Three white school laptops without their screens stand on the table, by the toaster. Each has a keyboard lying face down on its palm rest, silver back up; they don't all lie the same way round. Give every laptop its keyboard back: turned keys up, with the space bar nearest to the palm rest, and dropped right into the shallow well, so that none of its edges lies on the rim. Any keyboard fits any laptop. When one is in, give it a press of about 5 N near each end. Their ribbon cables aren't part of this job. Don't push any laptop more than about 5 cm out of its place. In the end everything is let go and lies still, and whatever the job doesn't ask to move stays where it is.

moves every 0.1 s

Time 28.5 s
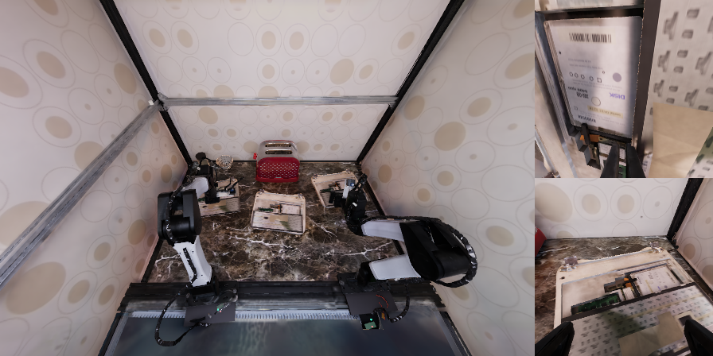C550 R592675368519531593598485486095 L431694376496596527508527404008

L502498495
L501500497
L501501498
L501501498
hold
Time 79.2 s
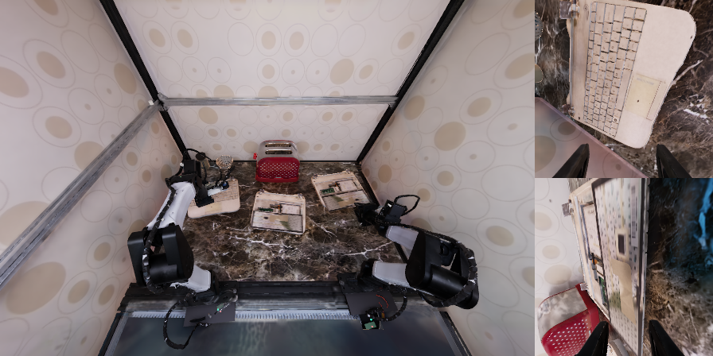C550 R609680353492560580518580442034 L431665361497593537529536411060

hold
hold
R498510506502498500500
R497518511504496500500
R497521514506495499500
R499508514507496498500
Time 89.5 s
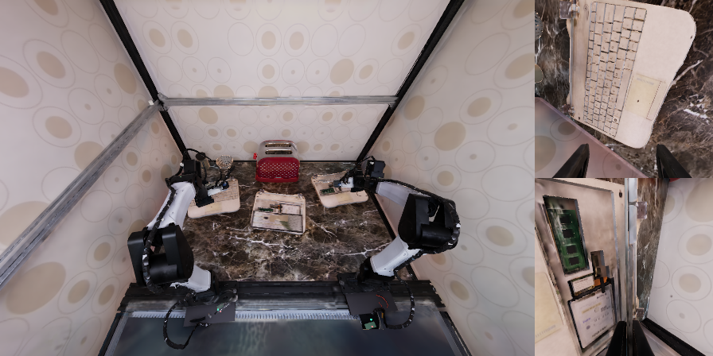C550 R608673386475569568482428567004 L431665361497593537529536411060

R498512499497500500498
R499508499
R500504499
R500502499
R500502499
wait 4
R501507501
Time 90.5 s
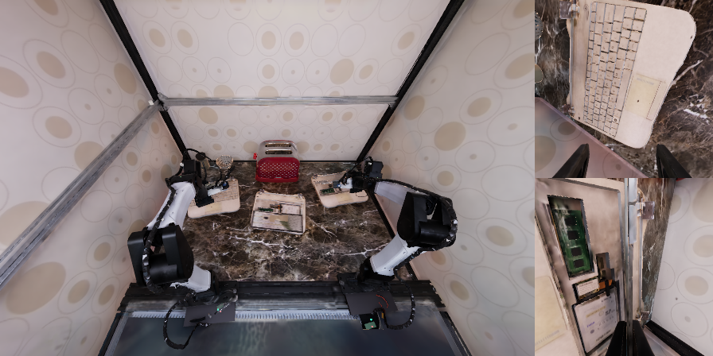C550 R607675386476571567482429568004 L431665361497593537529536411060

R502511501
R503513502
R503510500
R503508499
R503507499
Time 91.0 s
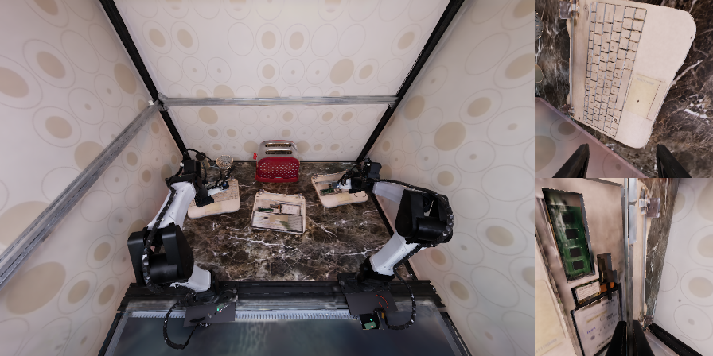C550 R608678387476570567482429568004 L431665361497593537529536411060

R505506500
R507505500
R509503501
R509503502
R509502501
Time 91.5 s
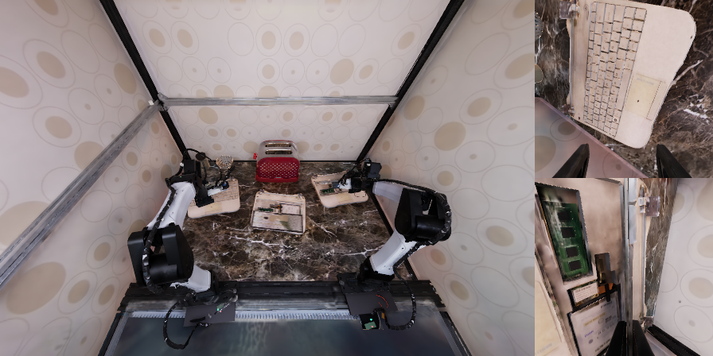C550 R608679389475570567482429568004 L431665361497593537529536411060

R508501500
R507501498
R506501498
R506501498
R506501498
R505502498
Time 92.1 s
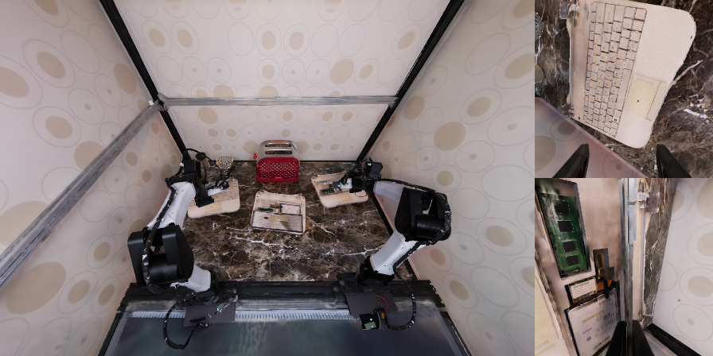C550 R609679389475570567481428567004 L431665361497593537529536411060

R503502498
R501502498
R501502498
R500502499
R500502499
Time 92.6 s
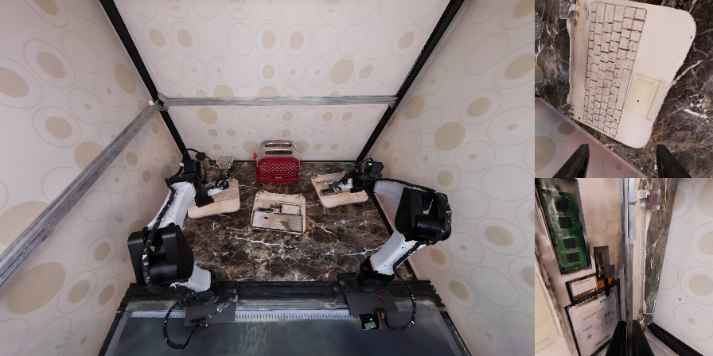C550 R610679389475570567481429568004 L431665361497593537529536411060

R500502499
R500502499
R500502499
R500502499
R500502499
R500502499
R500502499
R500502499
R500502499
R500502499
R500502499
R500502499
R500502499
R493499495499497504498
R488497492498495506498
R487496491498494507498
R490498494500494506498
R492500496500495507498
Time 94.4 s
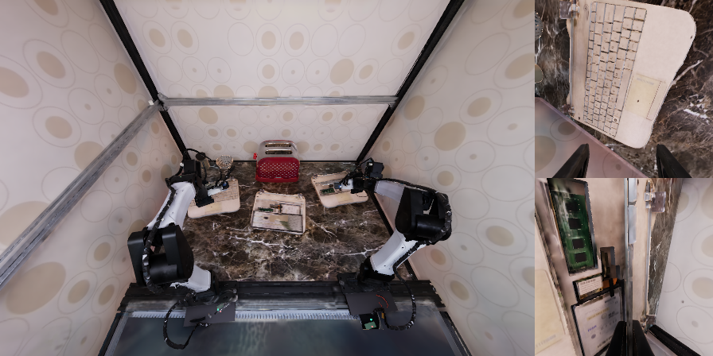C550 R610679388473571565480430568004 L431665361497593537529536411060

R492500497500496507498
R491502498500497506498
R492503499500497506498
R494503500500498506498
R496502501499498506498
